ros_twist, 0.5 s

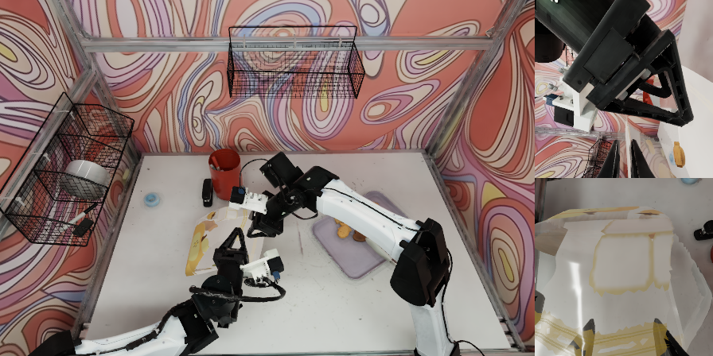R 308 109 189, -1 62 -78, 99 -9 -8, 53. L 261 141 238, 99 -12 2, 2 -7 -100, 11. Camera -109 71 890, 64 0 -77, -1 -100 -1

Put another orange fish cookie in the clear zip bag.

right_twist: {linear: {x: 0.005, y: -0.104, z: 0.056}, angular: {x: -0.01, y: -0.01, z: -0.06}}
right_gripper: {position: 0.052}
left_twist: {linear: {x: 0.000, y: -0.001, z: 0.000}, angular: {x: 0.00, y: 0.00, z: 0.00}}
left_gripper: {position: 0.000}
